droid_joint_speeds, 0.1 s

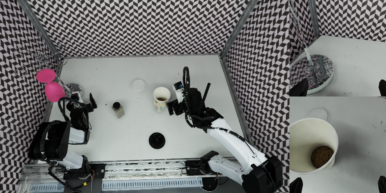R joints 27 62 44 -23 2 0, 302 -161 169, 69 30 -66, 41 -91 2, 94. L joints -1 91 11 73 -14 -2, 364 335 116, 97 21 -14, 22 -98 2, 94. Camera -88 5 927, 48 -1 -88, -3 -100 0

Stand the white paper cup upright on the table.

[0.05, 0.15, 0.21, -0.18, -0.07, -0.02, 0.00, 0.00, 0.00, 0.00, 0.00, 0.00, 0.00, 0.00]
